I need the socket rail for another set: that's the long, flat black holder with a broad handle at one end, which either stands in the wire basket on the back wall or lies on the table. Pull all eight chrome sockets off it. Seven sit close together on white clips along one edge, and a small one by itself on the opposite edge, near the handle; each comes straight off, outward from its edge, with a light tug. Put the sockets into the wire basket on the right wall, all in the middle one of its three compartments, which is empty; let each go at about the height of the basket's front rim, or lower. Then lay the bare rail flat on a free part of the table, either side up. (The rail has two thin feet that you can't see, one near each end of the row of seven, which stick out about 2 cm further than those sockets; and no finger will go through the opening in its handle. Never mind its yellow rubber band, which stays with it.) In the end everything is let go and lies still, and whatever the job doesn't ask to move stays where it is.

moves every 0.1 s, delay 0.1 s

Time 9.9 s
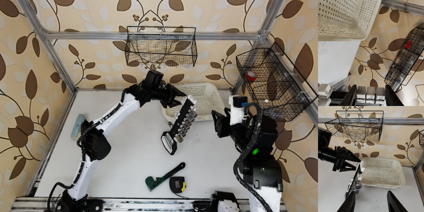C552 R553628343476524594597505524047 L531657384590541516532415542040

L535411487506508462490
L524409484509508467490
L517410482511509470490
L511414482511509474490
L507419482511508477490
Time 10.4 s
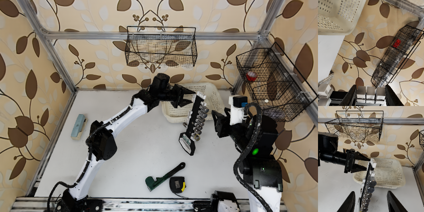C552 R553628343476524594597505524047 L540655385595526515517413546040

L504423483511508479490
L504422482512508480490
L503421482512508480490
L503422483512507480490
L503425483512507481490
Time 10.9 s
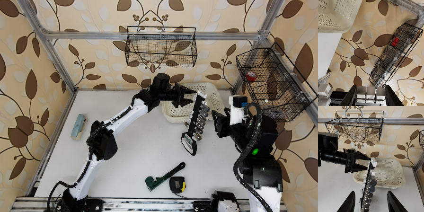C552 R553628343476524594597505524047 L540652384596523513515413547040

L502435486512505483490
L500447489511504486490
L498459494510501490490
L495466498509499492490
L494471501508498494490
